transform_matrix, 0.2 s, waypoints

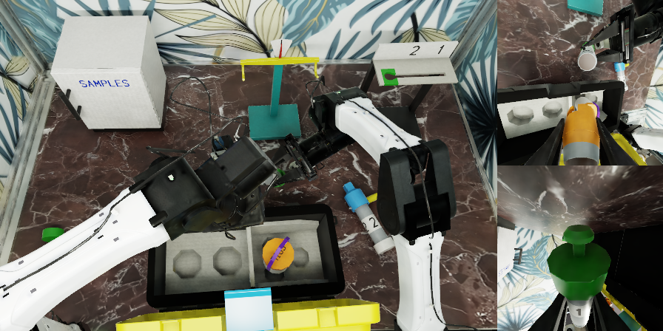R 342 -50 109, -39 84 -37, -86 -47 -17, 32. L 228 0 213, 26 -30 -92, 6 -94 33, 42. Camera -3 -2 843, 45 0 -89, -1 -100 0
right matrix: 0.320 -0.865 -0.387 0.342 -0.254 -0.472 0.844 -0.050 -0.913 -0.172 -0.370 0.109; gripper: 0.032
left matrix: 0.965 0.058 0.256 0.228 0.136 -0.944 -0.302 0.000 0.224 0.326 -0.918 0.213; gripper: 0.042

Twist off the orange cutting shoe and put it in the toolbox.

right gripper: 0.015
left matrix: 0.981 0.069 0.179 0.192 0.114 -0.962 -0.249 0.023 0.155 0.265 -0.952 0.198; gripper: 0.020
